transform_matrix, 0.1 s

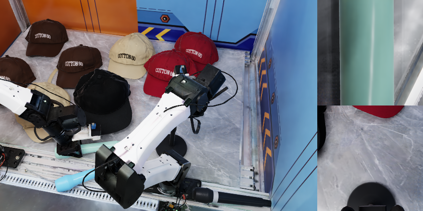R 161 -299 209, 56 28 -78, 36 -93 -7, 40. L 69 23 17, 10 -26 -96, -92 -38 1, 35. Camera -423 -351 881, 65 12 -75, 19 -98 0
right matrix: 0.744 0.362 0.561 0.161 0.245 -0.930 0.276 -0.299 0.621 -0.068 -0.781 0.209; gripper: 0.040
left matrix: 0.367 -0.925 0.100 0.069 -0.888 -0.381 -0.258 0.023 0.276 0.006 -0.961 0.017; gripper: 0.035

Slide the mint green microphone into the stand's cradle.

right matrix: 0.786 0.341 0.515 0.153 0.227 -0.935 0.272 -0.299 0.574 -0.097 -0.813 0.195; gripper: 0.018
left matrix: 0.333 -0.934 0.126 0.071 -0.896 -0.355 -0.265 0.024 0.293 -0.024 -0.956 0.051; gripper: 0.018
